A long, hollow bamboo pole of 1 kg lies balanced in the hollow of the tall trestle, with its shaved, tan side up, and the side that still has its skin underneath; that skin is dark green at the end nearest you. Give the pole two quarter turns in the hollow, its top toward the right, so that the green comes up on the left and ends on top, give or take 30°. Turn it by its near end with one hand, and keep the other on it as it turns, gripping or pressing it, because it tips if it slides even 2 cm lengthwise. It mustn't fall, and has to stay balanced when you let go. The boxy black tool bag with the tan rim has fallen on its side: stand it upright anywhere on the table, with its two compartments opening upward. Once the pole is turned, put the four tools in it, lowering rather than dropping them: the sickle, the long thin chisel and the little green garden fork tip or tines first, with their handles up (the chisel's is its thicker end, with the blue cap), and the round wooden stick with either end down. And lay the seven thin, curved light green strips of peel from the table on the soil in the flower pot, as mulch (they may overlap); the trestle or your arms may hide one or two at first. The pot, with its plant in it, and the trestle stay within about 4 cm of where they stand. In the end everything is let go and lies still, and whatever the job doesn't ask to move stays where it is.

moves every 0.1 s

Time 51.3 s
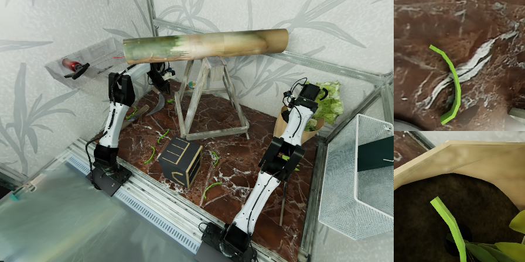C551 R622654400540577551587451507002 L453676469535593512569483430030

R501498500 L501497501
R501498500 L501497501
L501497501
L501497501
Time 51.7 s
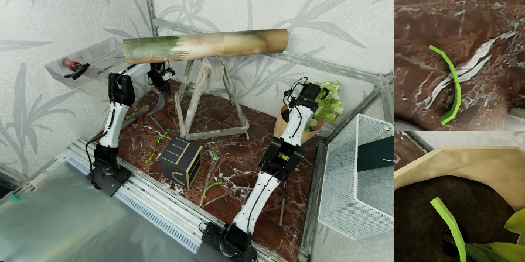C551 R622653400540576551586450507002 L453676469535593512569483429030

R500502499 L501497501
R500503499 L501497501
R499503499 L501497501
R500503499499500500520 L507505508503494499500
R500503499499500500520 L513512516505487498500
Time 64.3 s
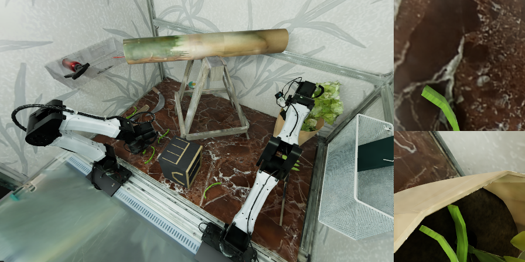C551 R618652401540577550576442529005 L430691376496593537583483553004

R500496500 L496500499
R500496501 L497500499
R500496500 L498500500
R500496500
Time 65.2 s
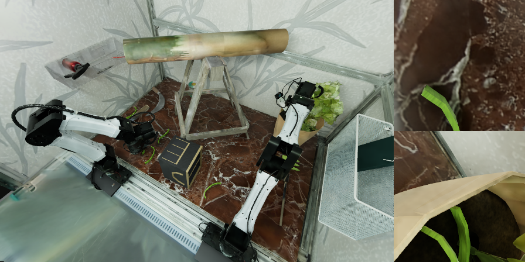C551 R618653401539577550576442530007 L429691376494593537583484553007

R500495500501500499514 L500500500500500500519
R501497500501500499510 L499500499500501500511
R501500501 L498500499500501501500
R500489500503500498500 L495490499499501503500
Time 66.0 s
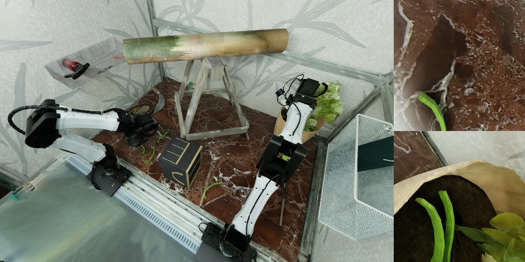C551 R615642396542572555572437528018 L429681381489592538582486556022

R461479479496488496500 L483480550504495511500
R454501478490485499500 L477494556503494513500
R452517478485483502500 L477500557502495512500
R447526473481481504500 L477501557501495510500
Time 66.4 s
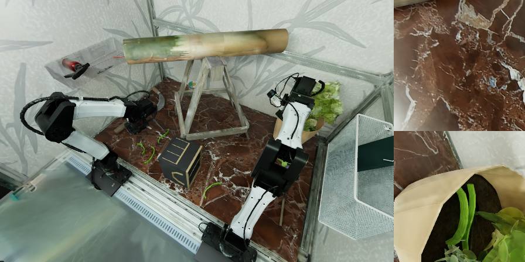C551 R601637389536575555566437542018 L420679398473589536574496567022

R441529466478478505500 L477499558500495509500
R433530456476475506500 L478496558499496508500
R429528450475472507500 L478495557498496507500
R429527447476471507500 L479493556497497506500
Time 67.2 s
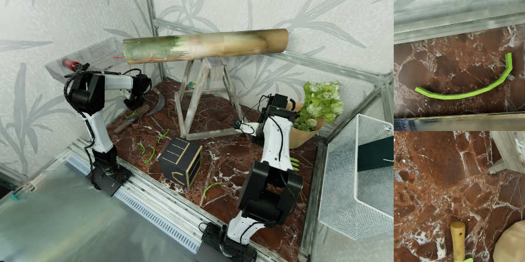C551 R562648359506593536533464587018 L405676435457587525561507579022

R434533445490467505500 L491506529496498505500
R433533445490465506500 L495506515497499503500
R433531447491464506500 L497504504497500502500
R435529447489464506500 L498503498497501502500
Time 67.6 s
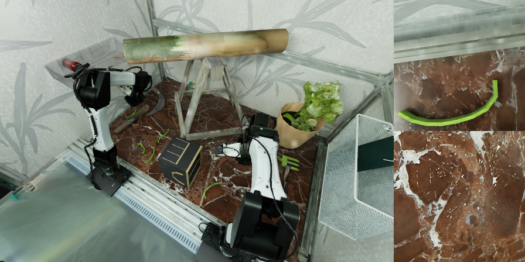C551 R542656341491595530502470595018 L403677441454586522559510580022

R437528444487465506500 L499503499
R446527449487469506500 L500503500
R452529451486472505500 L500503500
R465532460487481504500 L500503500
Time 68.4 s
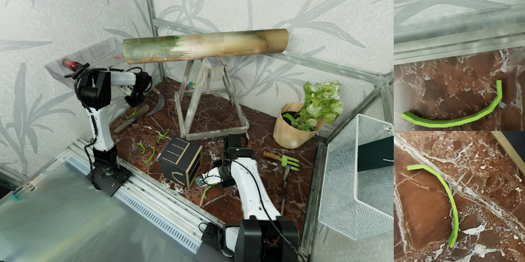C551 R522669324478596515465478591018 L403678441453586521560513579022

R496507491494499501500
R496507490493499501500
R497507489492499501500
R498507489493499501500
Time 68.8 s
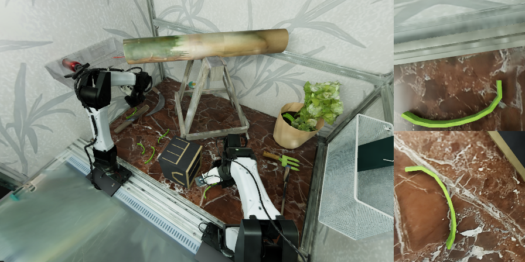C551 R521669324478596515465478591018 L403677441453586521560513579022

R498506490493500501500
R499504492495500501500
R499503495497500500500
R500501497
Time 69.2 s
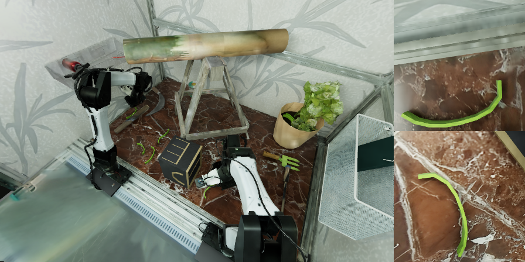C551 R521670322477597510465482592018 L403677441453586521560513579022

hold
hold
hold
hold
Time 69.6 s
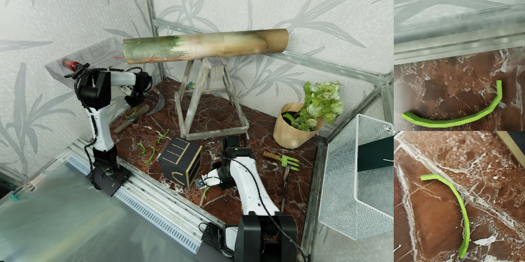C551 R521670322477597509464483592018 L403678441453586521560513579022

R501508509502499500511 L499503508501498500500
R502516518505497500511 L498506516501497500500
R501526523506497500507 L496513525501496499500
R500531527507497500500 L494518528501496499500
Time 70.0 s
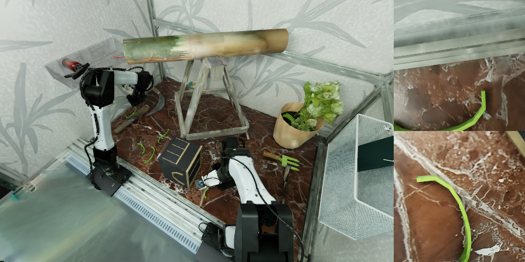C551 R520677323477597507463484591029 L403680446453586521558513580022

R497531524507498500500 L493522524502496499500
R496529521506500500500 L495524521502497499500
R494524516506500500500 L498522514502498499500
R494521513505500500500 L498519511503499499500
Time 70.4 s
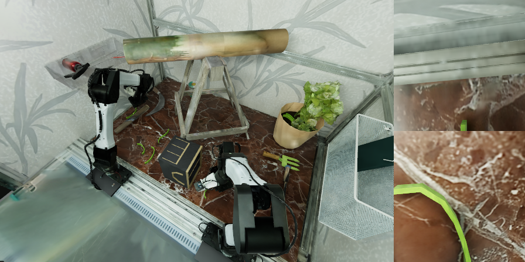C551 R520686325477597507461485591029 L402688451452586519556513581022

R496516509503501500500 L498515506502499499500
R497513506501501500500 L497513502
R498507506 L496511498
R499503506 L496509496
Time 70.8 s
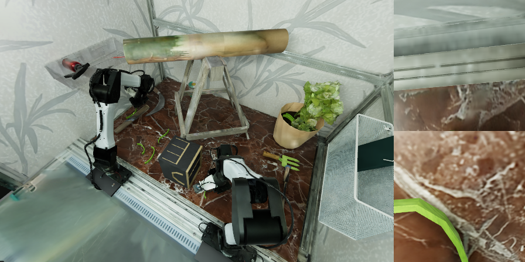C551 R518691325477597506460485590029 L402690453452585521556511582022

R500501506503502500500 L496508496
R500500506503502500500 L497508496
R500500505 L497508495
R500499506 L497508495
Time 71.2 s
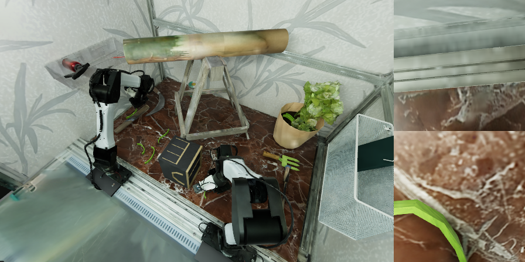C551 R518691325477597506460485591029 L401691453452585522556510582022

R500499505 L498507495
R500499504 L499504497
R500499502 L501502499
L501501499
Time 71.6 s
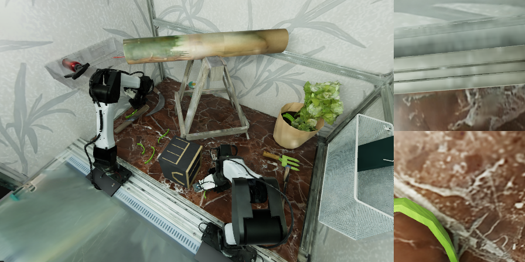C551 R518691326477597508461483591029 L400692452452585520556512582022

hold
hold
hold
R501500500500500500476 L501501499499500500484
R501499500500500500476 L501500499499500500484
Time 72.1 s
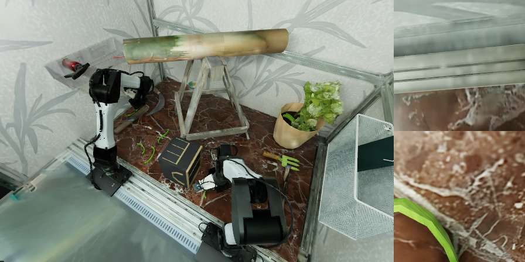C551 R518691326477597508462483591010 L400692452452586520556512582009

R500499500500500500488 L501500500499500500493
hold
hold
hold
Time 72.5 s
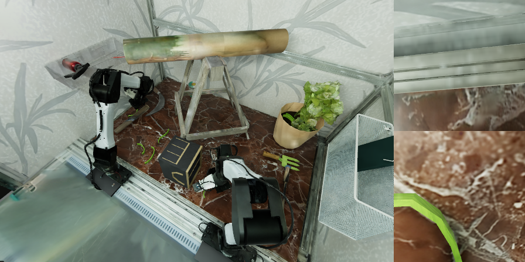C551 R518691326477597509462483591003 L400692452452586520556512582006

L501500500499500500505
hold
hold
hold
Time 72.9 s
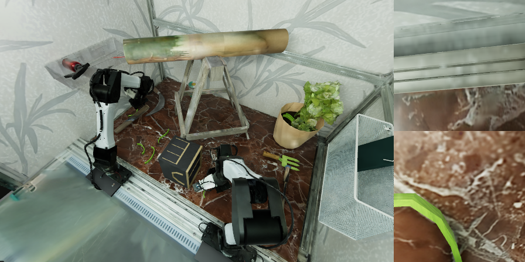C551 R518691326477597509462483591003 L400692452452586519556513582006

hold
R502492497498500500500 L500491498
R503483494496500500500 L499483496498500501500
R507475499498502500500 L499473499500501502500
R511470506501503499500 L500465504504503503500
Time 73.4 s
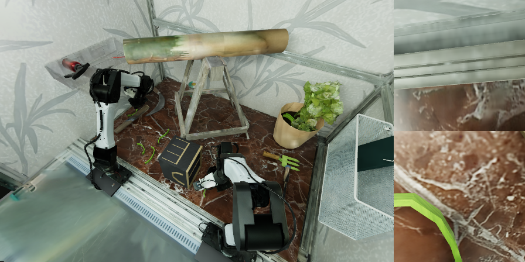C551 R519686326477597508463484591003 L400691451452586516556516581006

R522472512504506499500 L502459511511507507500
R529474515506508498500 L502452516517511512500
R544478522509513496500 L505447517524517519500
R553479528512517495500 L506447517529521525500
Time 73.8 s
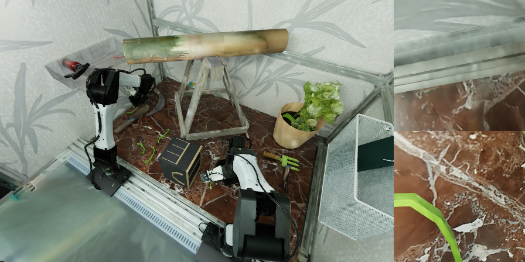C551 R529678331479596518476478594003 L402684451447580529564516575006

R564477534511524494500 L506449503529524529500
R570474539511528494500 L507448492528526531500
R568468545509532496500 L511452476518533526500
R564468546506535499500 L517456466509539521500
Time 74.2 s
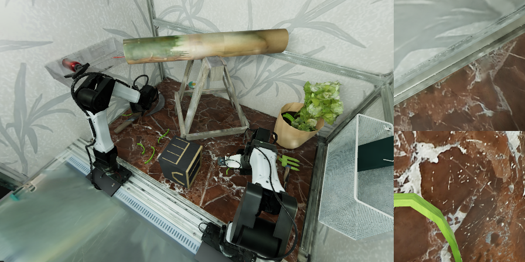C551 R547671341489595531499469595003 L405681442442563553579526555006

R558465549505536500500 L523466463497543512500
R556463550504538500500 L529479463487546506500
R556463551506538498500 L535488466482546501500
R559464551508539496500 L536497462479547499500
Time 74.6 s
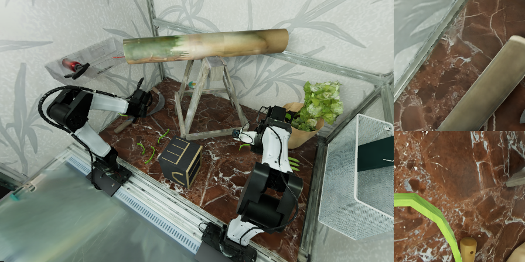C551 R566655361505591541534460585003 L413675427468568566593536508006

R565465547511539493500 L537501458479547497500
R570466545513539490500 L537501456480547496500
R574466539515538487500 L538500455483548495500
R576465538517537485500 L539500454485548494500
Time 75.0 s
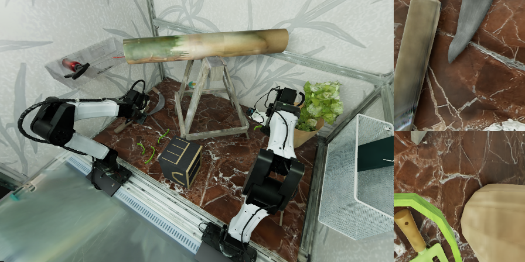C551 R584644375528585546556447564003 L423675414499583556587528460006

R572467533517533485500 L538501454489548493500
R568468529517530485500 L538500456492548492500
R562471524516526486500 L535503463497544491500
R558474522515524487500 L534504471501540490500
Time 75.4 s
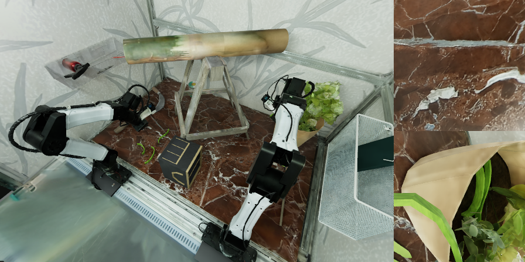C551 R600636383549574546563433540003 L432678401525589539564516425006

R555479522513521489500 L529511481504532490500
R552483523512519490500 L526514490508525490500
R546498524507515494500 L520516499509517491500
R539512524503511497500 L515517503509511492500
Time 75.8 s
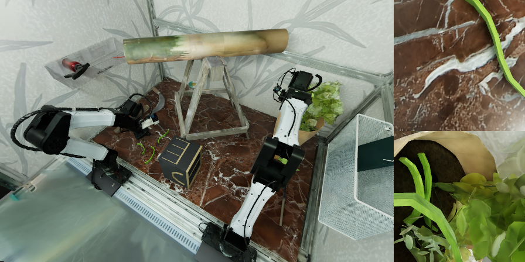C551 R613631390560566545563426524003 L436687394536589529547509412006

R528523518499507500500 L510514504507506494500
R520530511496504502500 L505512502506504496500
R514531506495503503500 L506503505507503496500
R513528506496503502500 L507497508507502495500
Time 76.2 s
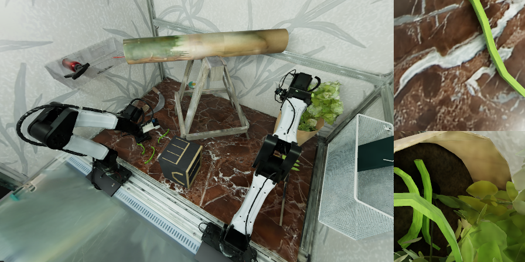C551 R617638394560569540565429526003 L436692392537589527545509411006

R512528506496503502500 L506496507506502496500
R511530506496503503500 L505497506506502496500
R512527507497503502500 L505497505506502496500
R512525506498502501500 L505497505506502496500
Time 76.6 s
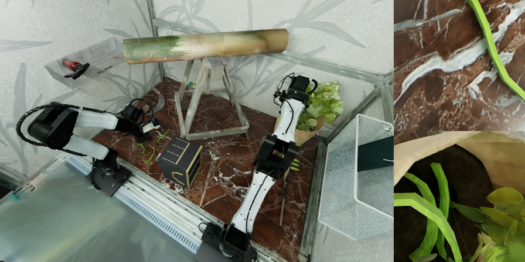C551 R618645395557573536568433529003 L436692393538588528545509411006

R511517505 L505497504505502497500
R510511504 L504497503504502497500
R510508504 L504497503504501498500
R510507505 L503497503504501498500
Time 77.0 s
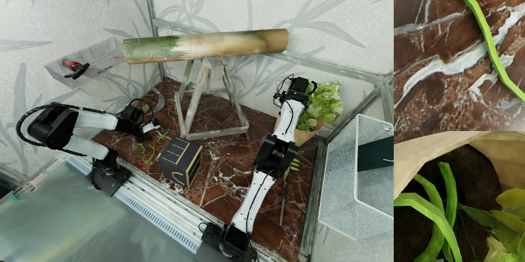C551 R618648395557575535569434530003 L436692393539587530544510411006

R510507505 L503497503503501498500
R510507505 L502497503503501498500
R508507504 L502497503503501498500
R506504504 L503497502
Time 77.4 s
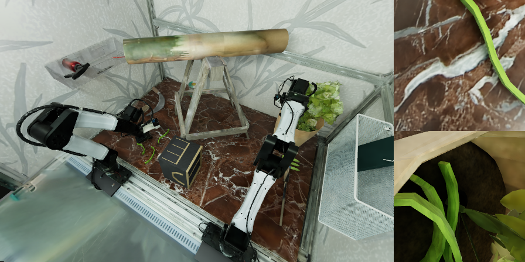C551 R620650395557575534569434530003 L437692393540586531544512411006

R504499504502501499500 L502498501
R502498503 L502498501
R501498502 L501498501
L501498501
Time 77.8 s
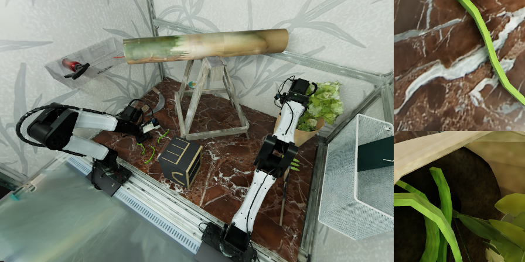C551 R620650397558574535569433529003 L437692394540586531544512411006

L500498501
L501498501
L501498501
R499502499
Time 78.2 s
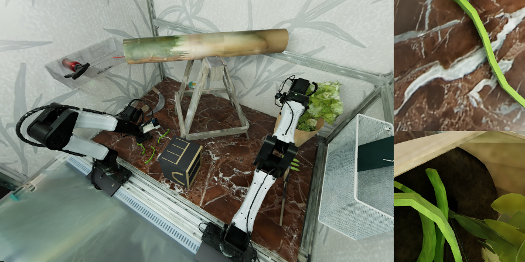C551 R621649397558574535569433528003 L437692393541586531543512411006

R499502498 L500498501
R499502498
R500502498
R499502498
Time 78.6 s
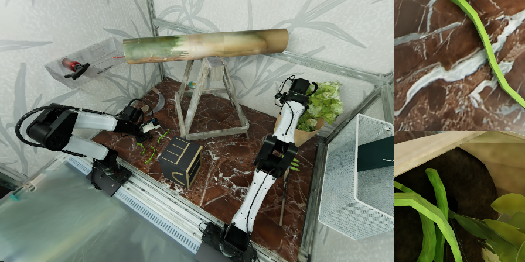C551 R621649397558574535569433528003 L437692394541585532543512411006

R500502498
R500502499499500500516 L499500501499499500517
R500502499499500500516 L499500501499499500517
R500501499500500500510 L500500500499499501511
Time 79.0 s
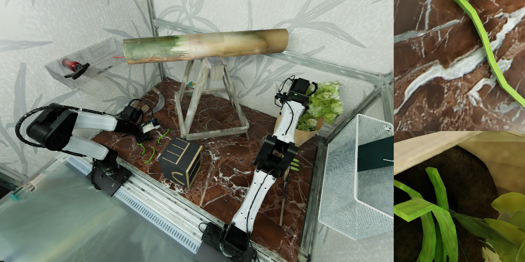C551 R621649397558574535569433528018 L437692393541586531543512411022

R500501500 L500501499
R499486500504500497500 L496493498497499502500
R499466501509501494500 L493486497496498504500
R487451494513503495500 L484472501499493505500
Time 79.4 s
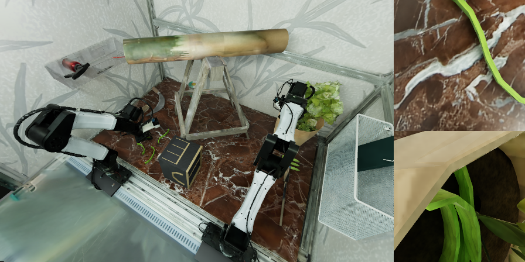C551 R620654395557576532570435530018 L437690393540587529543510410022

R477429490519505495500 L475465504502489506500
R456426484521507500500 L458468511507480507500
R441432483521509505500 L446474516510474508500
R429452478519511512500 L438484516511469509500
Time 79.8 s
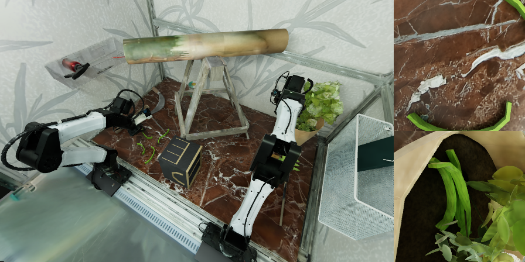C551 R606638389557573538573434516018 L426676398530583547559522422022

R423470472515513517500 L435489516512468509500
R421483463511515520500 L434493510512468509500
R421486459509516521500 L433496505511468509500
R421486456508517521500 L435491501511469508500
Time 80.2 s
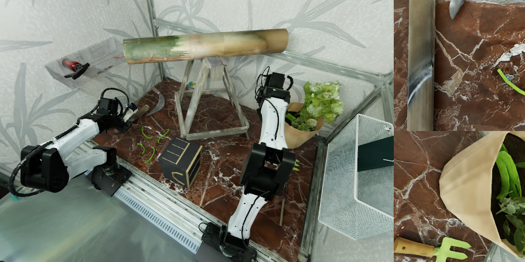C551 R585635380549578538584445504018 L409672402509577563576535446022

R422487453507517520500 L436485500512469508500
R425490452506516519500 L437480498513469508500
R428493451505516519500 L439478497513470508500
R429495453505514518500 L444479496513472507500
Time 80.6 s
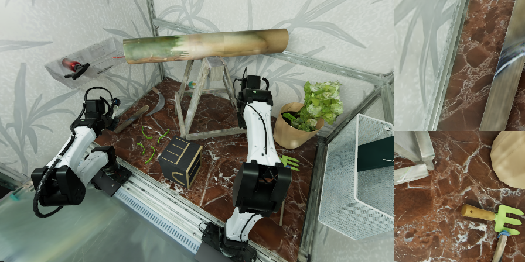C551 R557632366539585536592463489018 L388662402479564574586548483022

R428496456505513518500 L448480497513474506500
R423496465505508518500 L459485498511479505500
R421495474506504517500 L467490498509483504500
R418496486507498516500 L480495499506489503500
